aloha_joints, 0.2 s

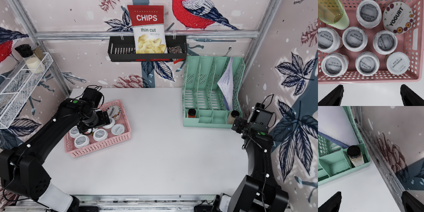R joints -27 72 53 -22 1 0, 331 -471 187, 66 -34 -67, -45 -89 0, 85. L joints -15 91 82 -63 -10 -34, 346 239 179, 34 10 -94, 35 -94 2, 84. Camera -124 -59 875, 64 0 -76, 0 -100 -1
[-0.265, 1.591, 1.430, -1.092, -0.178, -0.599, 0.99, -0.469, 1.255, 0.923, -0.384, 0.016, -0.002, 0.99]

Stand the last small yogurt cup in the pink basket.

[-0.272, 1.574, 1.472, -1.183, -0.192, -0.610, 1.00, -0.469, 1.255, 0.923, -0.384, 0.016, -0.002, 1.00]
